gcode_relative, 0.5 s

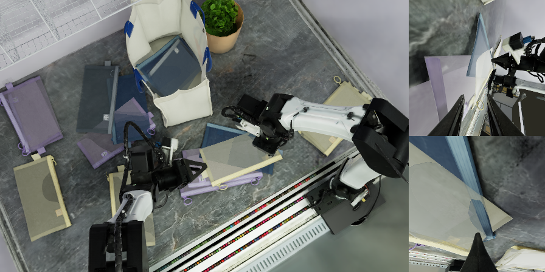R 212 -197 21, -10 -5 -99, 47 -88 0, 0. L 246 21 36, -15 -87 -46, -7 -46 89, 38. Camera 102 87 1010, 22 -13 -97, -51 -86 0

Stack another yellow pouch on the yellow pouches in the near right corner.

T2 G91 G1 X-2.1 Y-22.9 Z0.2 A0.3 B0.1 C0.9 S38.3
